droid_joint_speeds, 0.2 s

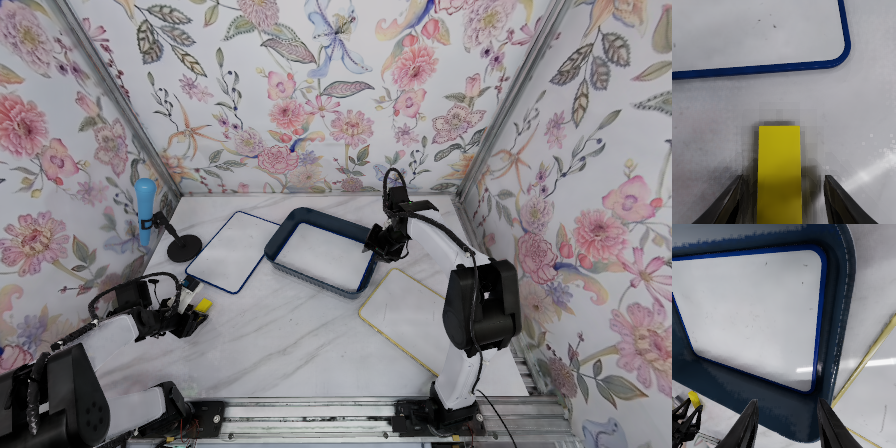R joints 12 107 88 -56 -19 40, 387 -166 121, 17 37 -91, -39 -83 -41, 41. L joints 25 76 26 -19 27 48, 252 341 19, 50 -27 -82, -47 -88 0, 56. Camera -62 -58 794, 64 -1 -77, -1 -100 0

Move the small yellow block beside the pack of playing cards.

[0.00, 0.00, 0.00, 0.00, 0.00, 0.00, 0.57, 0.00, 0.01, 0.02, -0.03, 0.00, -0.01, 0.41]
